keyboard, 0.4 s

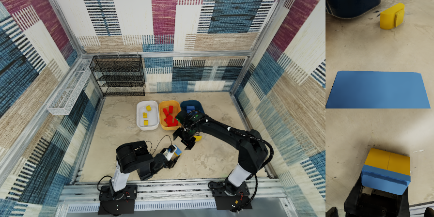R 97 772 350, -29 95 -9, 75 17 -64, 77. L 66 862 328, 70 37 62, 67 -1 -75, 63. Camera 881, -1 78 63, 100 1 0

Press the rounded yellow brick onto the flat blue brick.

R> d25 r4 w8 i13 q8 l3 x1 L> s1 x2
